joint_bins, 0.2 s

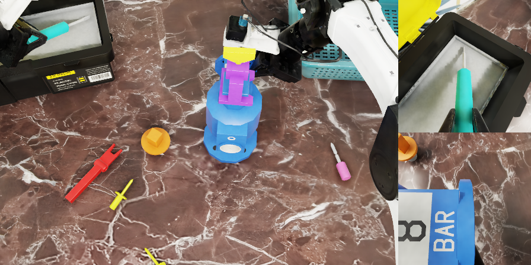R joints 14 135 122 -64 -32 -67, 468 -93 97, 4 56 -83, 100 -9 -2, 9. L joints 7 116 99 -42 29 41, 507 291 156, 50 -42 -75, -66 -75 -2, 20. Camera 7 -2 857, 41 1 -91, 0 -100 -1

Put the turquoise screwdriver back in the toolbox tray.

128 128 128 128 128 128 0 128 129 130 126 128 128 0
